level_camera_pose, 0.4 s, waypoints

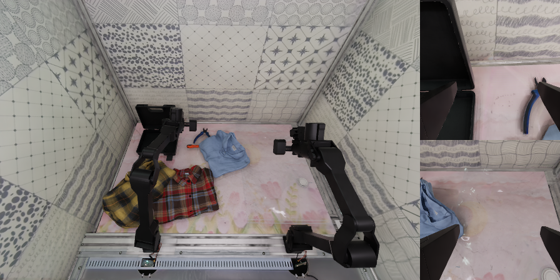R 357 599 464, -2 68 73, 100 2 1, 86. L -156 703 701, 3 56 82, 100 1 -4, 86. Camera 868, 1 78 63, 100 -1 0
R589650366498568573600502501086 L461676425503556582600501496086

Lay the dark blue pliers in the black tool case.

L484693425506567574600500492086
